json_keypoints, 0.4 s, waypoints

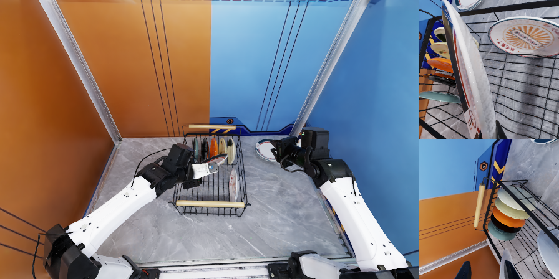R 363 -242 342, 82 28 -50, -47 -17 -86, 28. L 309 44 252, 50 -51 -70, -86 -18 -48, 6. Camera -99 34 852, 70 -4 -71, -4 -100 1
{"right": {"points": [265.1, -276.1, 401.9, 374.5, -237.9, 362.3, 351.8, -246.0, 320.8]}, "left": {"points": [248.9, 105.7, 336.0, 297.6, 41.8, 245.9, 320.0, 46.4, 258.5]}}

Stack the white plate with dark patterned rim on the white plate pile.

{"right": {"points": [216.6, -210.4, 398.2, 304.4, -138.5, 352.0, 283.1, -155.2, 311.4]}, "left": {"points": [259.2, 116.9, 351.4, 316.4, 43.1, 275.4, 327.6, 38.0, 291.4]}}
